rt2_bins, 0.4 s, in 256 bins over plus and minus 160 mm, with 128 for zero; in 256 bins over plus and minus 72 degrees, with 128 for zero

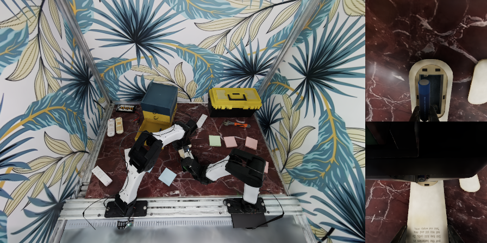R 270 1 16, 76 28 -59, 36 -93 1, 44. L 331 32 35, 12 4 -99, 37 -93 1, 9. Camera -113 76 901, 60 -6 -80, -3 -100 5

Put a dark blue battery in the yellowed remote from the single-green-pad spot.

0 128 128 128 128 128 128 255 128 128 128 128 128 128 247
